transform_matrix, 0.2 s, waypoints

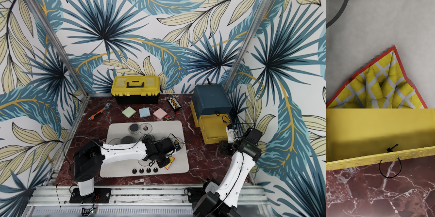R 196 -401 179, 50 -3 -87, -5 -100 0, 51. L 172 -87 55, 15 -30 -94, -91 -41 -1, 31. Camera -113 -64 888, 62 -1 -78, -1 -100 1
right matrix: 0.865 -0.049 0.499 0.196 -0.041 -0.999 -0.028 -0.401 0.500 0.004 -0.866 0.179; gripper: 0.051
left matrix: 0.386 -0.911 0.146 0.172 -0.858 -0.413 -0.305 -0.087 0.338 -0.007 -0.941 0.055; gripper: 0.031

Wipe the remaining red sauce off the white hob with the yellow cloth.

right matrix: 0.717 0.041 0.696 0.214 0.031 -0.999 0.026 -0.412 0.697 0.003 -0.717 0.181; gripper: 0.052
left matrix: 0.393 -0.907 0.152 0.172 -0.856 -0.421 -0.298 -0.088 0.335 -0.013 -0.942 0.055; gripper: 0.052
